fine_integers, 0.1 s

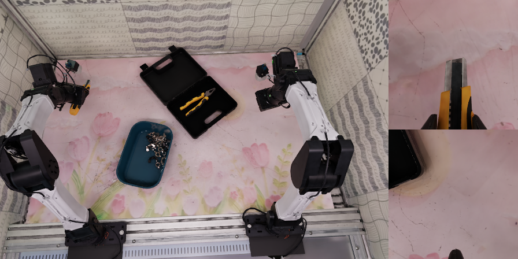R 403 -300 138, 24 7 -97, 25 -97 -1, 0. L 508 379 102, 58 -15 -80, -28 -96 -2, 31. Camera -8 -29 924, 38 -2 -92, -5 -100 0
40332,-30012,13789,-30512,-3929,-3849,0,50810,37855,10154,28838,-4176,9603,3109

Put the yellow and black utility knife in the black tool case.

40326,-30013,13778,-30516,-3926,-3822,0,50286,34272,13216,28618,-4550,9931,1588
